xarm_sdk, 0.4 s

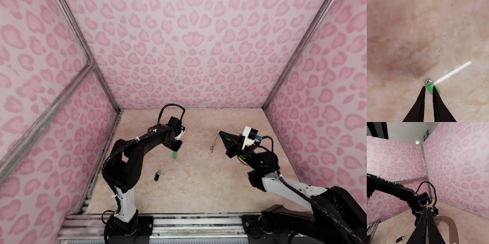R 297 -106 301, 58 74 34, 81 -55 -18, 2. L 379 112 51, 21 -16 -97, -55 -84 2, 14. Camera -49 60 800, 64 0 -77, -1 -100 -1
right.set_servo_cartesian([297.3, -106.0, 301.2, -28.6, -67.5, -97.4])
right.set_gripper_position(14)
left.set_servo_cartesian([379.1, 112.2, 50.7, 179.0, -15.0, -32.9])
left.set_gripper_position(133)

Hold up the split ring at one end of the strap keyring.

right.set_servo_cartesian([297.3, -105.8, 301.0, -28.4, -67.5, -97.5])
right.set_gripper_position(0)
left.set_servo_cartesian([370.5, 118.9, 40.0, 179.5, -10.7, -32.1])
left.set_gripper_position(130)
